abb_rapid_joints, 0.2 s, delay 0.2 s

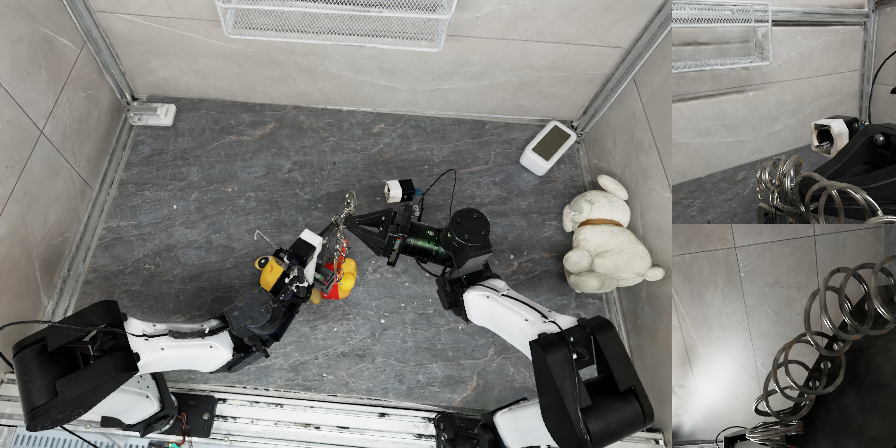R joints 25 89 38 56 -56 102, 300 -21 253, 18 98 5, -12 7 -99, 1. L joints -57 86 26 71 -30 11, 284 17 247, 88 -45 15, -45 -89 -8, 2. Camera -47 -12 924, 46 2 -89, 8 -100 1
T_ROB_R: MoveAbsJ [24.5,89.5,38.5,56.0,-55.7,101.9], vmax, fine, tool0;
T_ROB_R: g_MoveTo 1.0;
T_ROB_L: MoveAbsJ [-57.5,86.0,26.3,70.8,-29.7,10.7], vmax, fine, tool0;
T_ROB_L: g_MoveTo 1.7;

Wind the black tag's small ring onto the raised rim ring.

T_ROB_R: MoveAbsJ [24.4,89.7,38.6,57.6,-56.3,102.4], vmax, fine, tool0;
T_ROB_R: g_MoveTo 0.0;
T_ROB_L: MoveAbsJ [-57.4,86.3,26.2,71.5,-29.6,10.7], vmax, fine, tool0;
T_ROB_L: g_MoveTo 0.0;
